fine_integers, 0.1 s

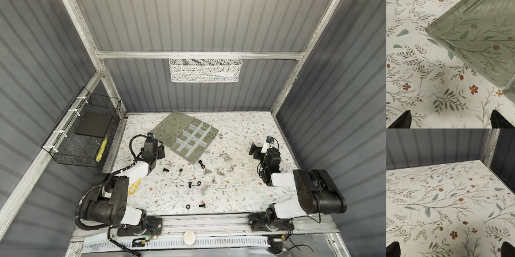R 368 -343 118, 93 -20 -29, -22 -98 -1, 94. L 376 277 92, 75 12 -65, 12 -99 -4, 77. Camera -118 68 880, 63 -2 -77, -3 -100 0
36809,-34271,11777,24184,-2730,17894,9400,37591,27714,9218,-27742,-1420,-12689,7686

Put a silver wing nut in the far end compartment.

36809,-34271,11778,24184,-2730,17895,9400,35101,25735,8702,-29191,-2067,-8932,6535
